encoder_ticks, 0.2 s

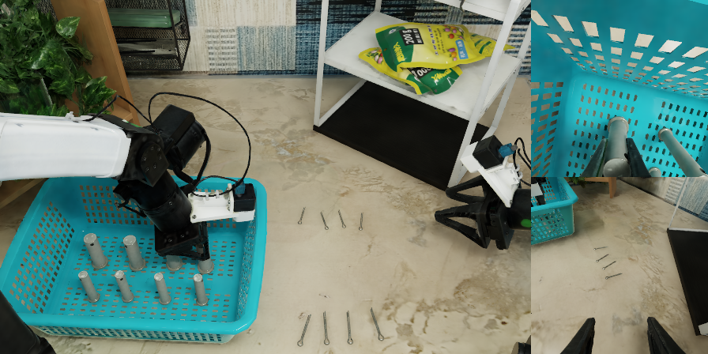R joints -22 83 36 -24 -64 -71, 285 -257 102, 45 79 -42, 87 -50 0, 50. L joints -31 89 51 -39 13 47, 238 115 54, 6 -32 -95, -98 -18 0, 19. Camera -244 0 713, 69 2 -72, 2 -100 -2
1793,2998,2458,1770,1317,1238,50,1693,3056,2631,1608,2201,2586,19

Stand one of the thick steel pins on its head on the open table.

1793,2998,2458,1770,1317,1238,50,1694,3051,2635,1599,2204,2587,0
